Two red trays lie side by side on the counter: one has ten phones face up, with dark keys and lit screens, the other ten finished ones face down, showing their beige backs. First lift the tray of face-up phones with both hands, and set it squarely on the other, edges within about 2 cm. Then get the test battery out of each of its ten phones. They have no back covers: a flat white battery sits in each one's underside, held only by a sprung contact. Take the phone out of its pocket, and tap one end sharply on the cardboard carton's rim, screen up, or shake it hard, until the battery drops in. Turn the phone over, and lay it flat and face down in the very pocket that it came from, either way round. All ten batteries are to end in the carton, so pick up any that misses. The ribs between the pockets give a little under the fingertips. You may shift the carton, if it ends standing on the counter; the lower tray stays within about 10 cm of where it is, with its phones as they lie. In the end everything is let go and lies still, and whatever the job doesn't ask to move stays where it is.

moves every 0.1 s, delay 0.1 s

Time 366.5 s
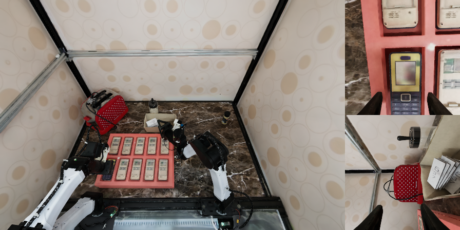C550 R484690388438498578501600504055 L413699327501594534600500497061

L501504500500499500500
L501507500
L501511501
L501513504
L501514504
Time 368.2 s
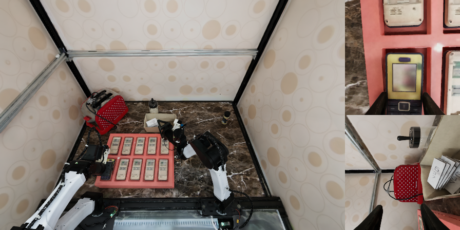C550 R484690388438498578501600504055 L412702327500593537600501498048

hold
hold
L501485501
L502471502
L503456503
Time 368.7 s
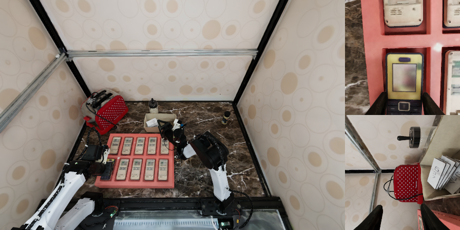C550 R484690388438498578501600504055 L412701327500593537600501498048

L502463503
L509474506498504500490
L517483509496507500490
L525486519496511500490
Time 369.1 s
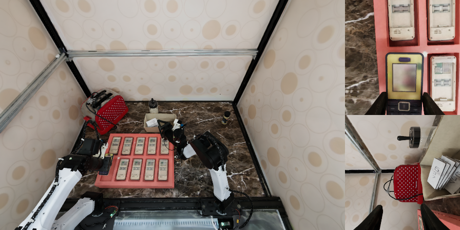C550 R484690388438498578501600504055 L414691330501592538600501496048

L529485527499512500490
L530487531501512500490
L531487534503512499490
L532485537504512498490
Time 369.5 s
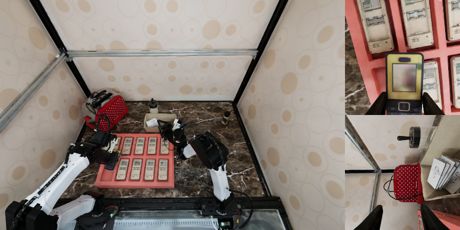C550 R484690388438498578501600504055 L423690337504595531598501482048

L533485538504513498490
L534486537504514499490
L534487536504515499490
L534487535503515499490
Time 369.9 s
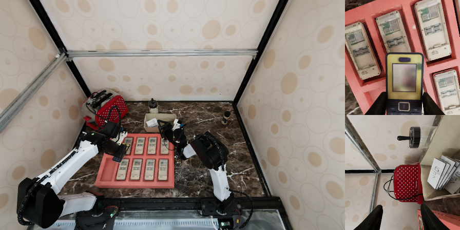C550 R484690388438498578501600504055 L432688347509595530595501469048

L534487536503515498490
L534487535503515498490
L534488534503516499490
L535488533502516499490
